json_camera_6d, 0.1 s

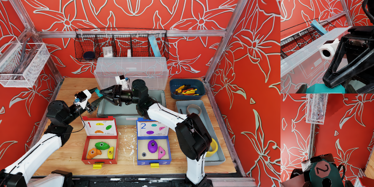R -176 2 737, -99 -11 5, -1 50 87, 37. L -198 1 727, 71 -60 36, 67 73 -11, 49. Camera 877, -1 -64 -76
{"right": {"position": [-0.176, 0.002, 0.737], "rotation": [0.118, -0.859, 0.498, -0.007, 0.501, 0.866], "gripper": 0.037}, "left": {"position": [-0.198, 0.001, 0.727], "rotation": [0.200, -0.317, -0.927, 0.672, 0.733, -0.106], "gripper": 0.049}}

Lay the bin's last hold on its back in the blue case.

{"right": {"position": [-0.176, 0.002, 0.737], "rotation": [0.118, -0.859, 0.498, -0.007, 0.501, 0.866], "gripper": 0.026}, "left": {"position": [-0.198, 0.001, 0.727], "rotation": [0.200, -0.317, -0.927, 0.672, 0.733, -0.106], "gripper": 0.036}}
